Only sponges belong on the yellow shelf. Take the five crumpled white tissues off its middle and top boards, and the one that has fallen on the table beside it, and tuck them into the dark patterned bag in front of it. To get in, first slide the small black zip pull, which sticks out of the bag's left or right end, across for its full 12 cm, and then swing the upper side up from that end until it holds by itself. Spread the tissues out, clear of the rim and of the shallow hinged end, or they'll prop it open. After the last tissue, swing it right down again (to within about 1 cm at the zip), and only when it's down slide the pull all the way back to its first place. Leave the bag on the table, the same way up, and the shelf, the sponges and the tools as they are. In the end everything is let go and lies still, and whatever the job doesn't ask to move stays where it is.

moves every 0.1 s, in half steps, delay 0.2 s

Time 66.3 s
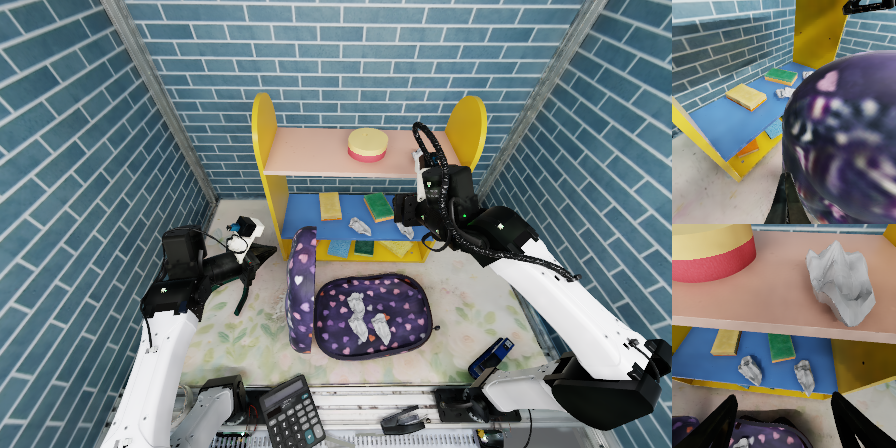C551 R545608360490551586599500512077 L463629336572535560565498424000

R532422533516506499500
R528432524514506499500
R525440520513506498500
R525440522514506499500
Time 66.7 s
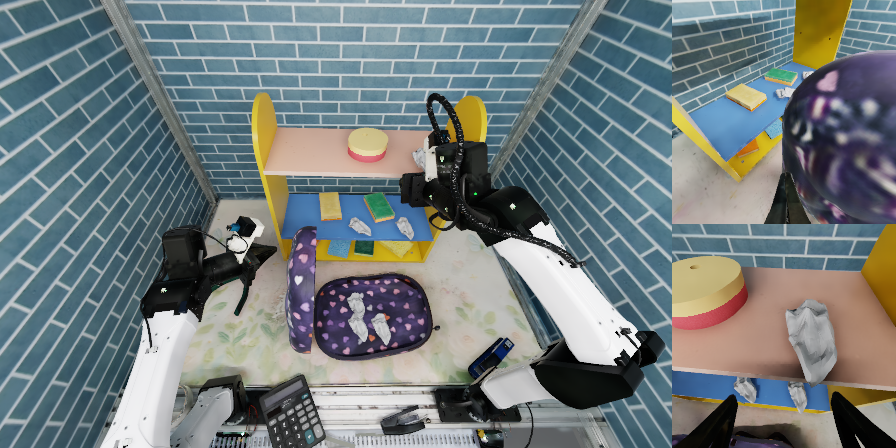C551 R548598367491547588599500510077 L463629336572535560565498424000

R526446519512506499500
R526450516512506499500
R521452511512506499500
R520458509512506499500
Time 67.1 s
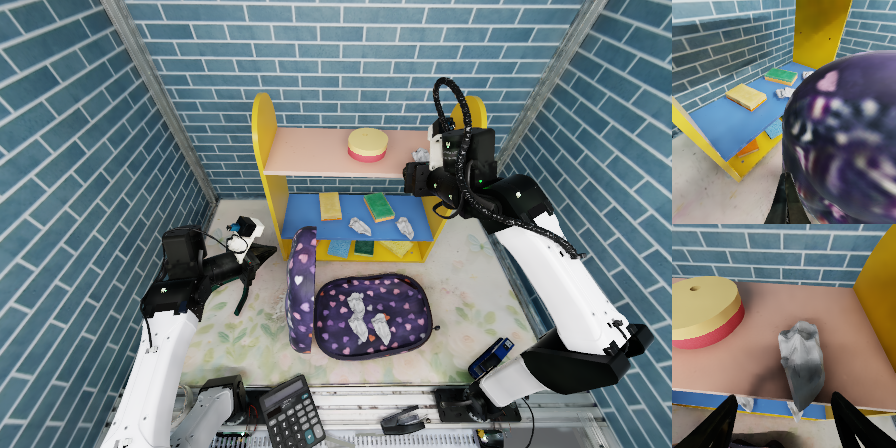C551 R549594370491545589600500510077 L463629336572535560565498424000

R520460509512506499500
R522456509512506499500
R524454510512506499500
R520456509511506501500
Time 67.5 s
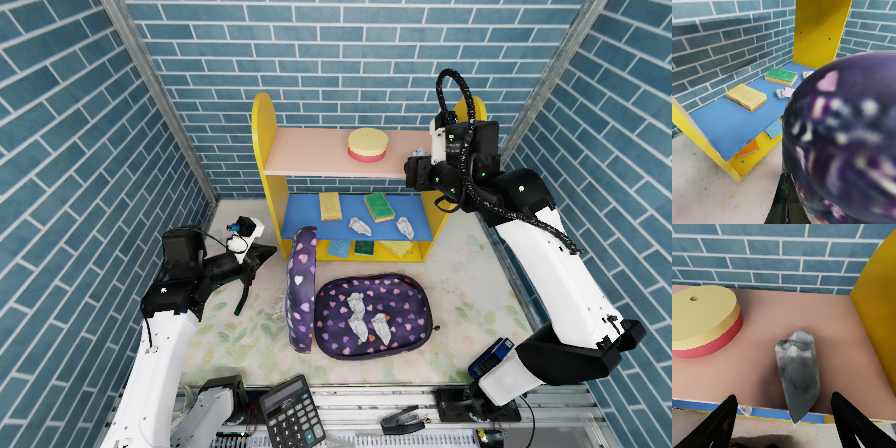C551 R550593371492545589600499510077 L463629336572535560565498424000

R520464504511506501500
R518468500511506501500
R518470500509506500500
R518470500509506500500
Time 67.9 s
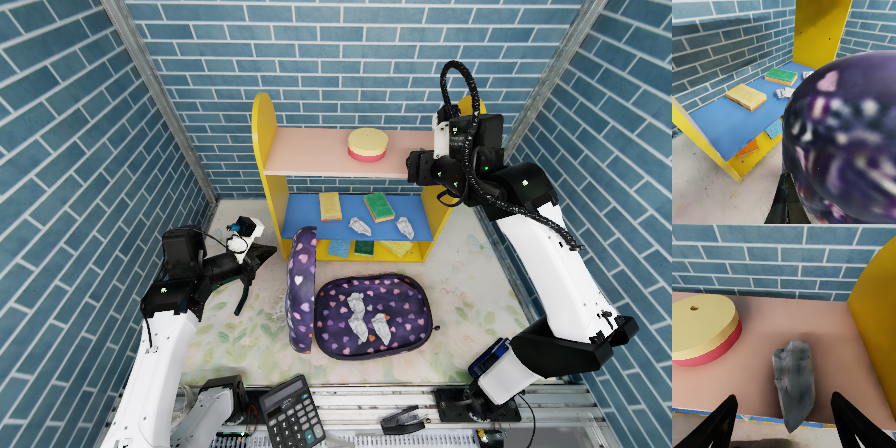C551 R550591372491544589600500510077 L463629336572535560565498424000

R518470500512506499500
R516474499511506501500
R512478499509506500500
R510478498509506500500
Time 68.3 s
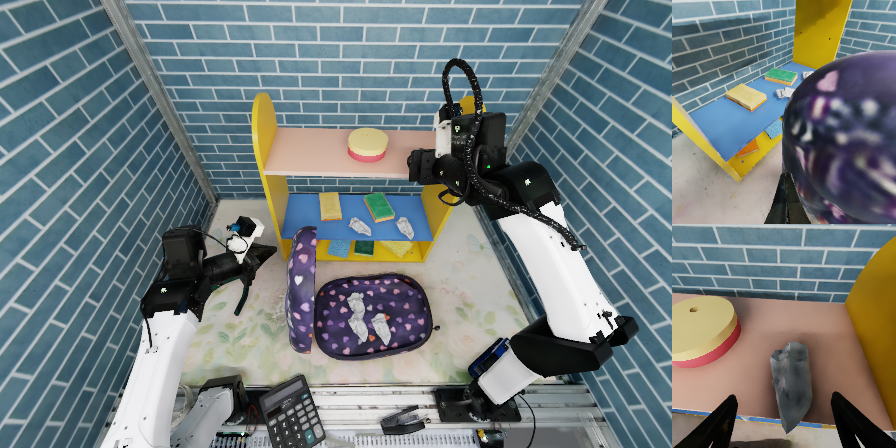C551 R551590373492544590600499510077 L463629336572535560565498424000

R508482498506504501500
R506484497506502501500
R503486495
R503490495
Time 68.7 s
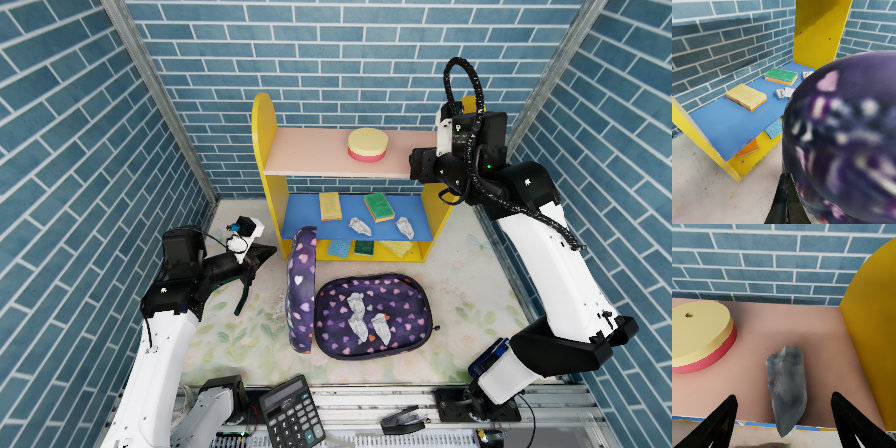C551 R552589373494542591600498507077 L463629336572535560565498424000

R502496496
R498504499
R496508503
R496510503
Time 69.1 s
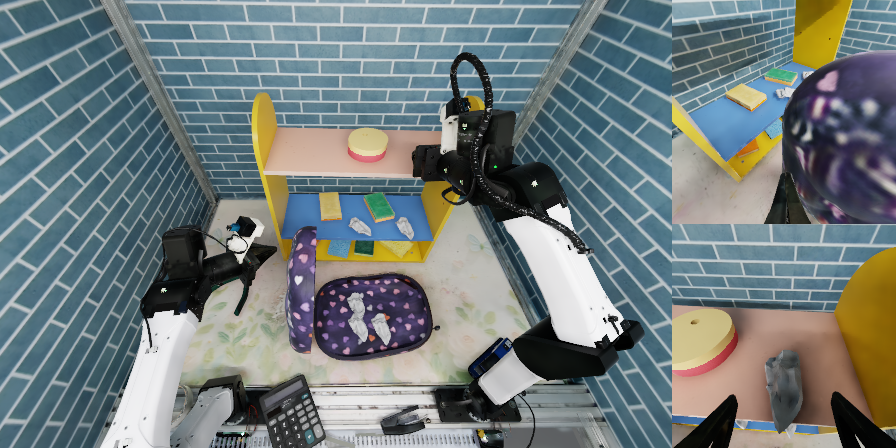C551 R553586372494539592600499507077 L463629336572535560565498424000

R496508503
R496508503
R497504501
hold
hold
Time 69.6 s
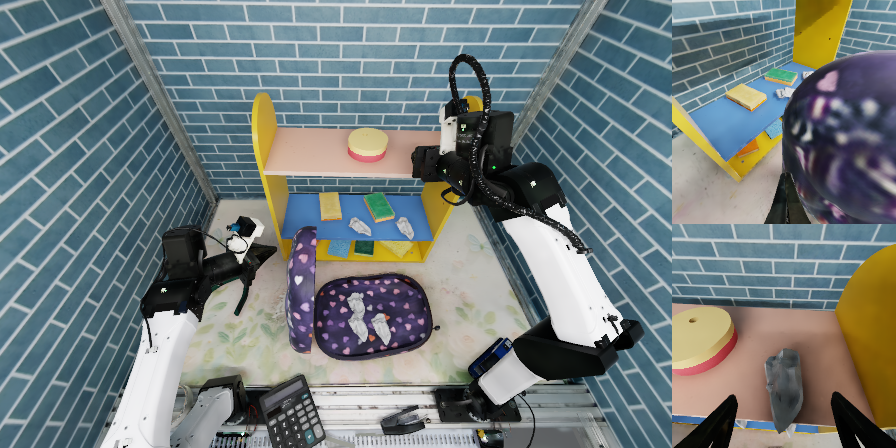C551 R553587373494540591600499507077 L463629336572535560565498424000

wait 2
R499520515
R500538530
R502544539
R503530542
R498504538508498506500
R495498536508498506500
